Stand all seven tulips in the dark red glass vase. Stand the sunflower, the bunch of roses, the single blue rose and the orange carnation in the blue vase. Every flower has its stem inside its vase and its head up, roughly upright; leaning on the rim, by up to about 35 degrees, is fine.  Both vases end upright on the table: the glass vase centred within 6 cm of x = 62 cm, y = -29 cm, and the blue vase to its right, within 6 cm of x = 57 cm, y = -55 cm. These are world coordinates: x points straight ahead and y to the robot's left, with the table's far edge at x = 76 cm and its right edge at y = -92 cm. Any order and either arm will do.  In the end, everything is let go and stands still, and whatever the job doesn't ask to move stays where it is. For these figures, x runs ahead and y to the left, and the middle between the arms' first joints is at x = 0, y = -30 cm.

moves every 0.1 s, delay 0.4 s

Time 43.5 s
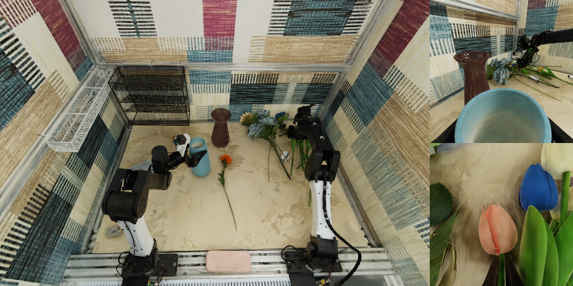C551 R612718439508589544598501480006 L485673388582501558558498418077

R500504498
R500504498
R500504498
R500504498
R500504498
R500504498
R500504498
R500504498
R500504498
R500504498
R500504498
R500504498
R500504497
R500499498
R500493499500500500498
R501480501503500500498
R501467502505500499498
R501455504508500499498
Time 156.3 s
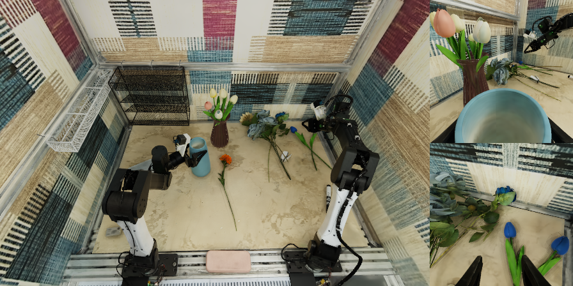C551 R619686435467562571593506537043 L485673388582501558558498418077

R502500497497499497500
R501495498
R499492498
R499491498
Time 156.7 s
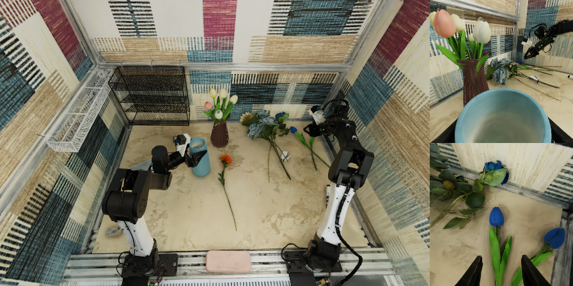C551 R625697436471570565592500540043 L485673388582501558558498418077

R499491499
R498491499
R499491499
R499494499
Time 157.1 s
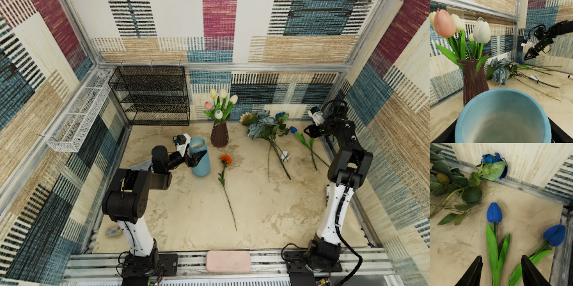C551 R625698436473572564592499540043 L485673388582501558558498418077

R499496499
R499496500
R499495501
R499496501
